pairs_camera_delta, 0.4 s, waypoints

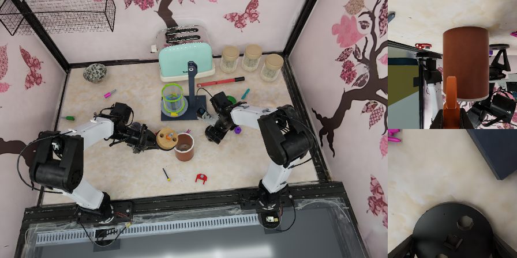R 93 14 1003, -23 31 92, 55 -74 38, 81. L -130 61 872, 90 31 30, 16 -88 45, 14. Camera 915, -1 -45 -89

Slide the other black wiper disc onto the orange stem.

R: position x=-31 y=-4 z=-154 rotation rx=+4.1 ry=-16.2 rz=-15.5 grip=-41 | L: position x=+0 y=+0 z=+0 rotation rx=-0.1 ry=+0.0 rz=-0.1 grip=-14
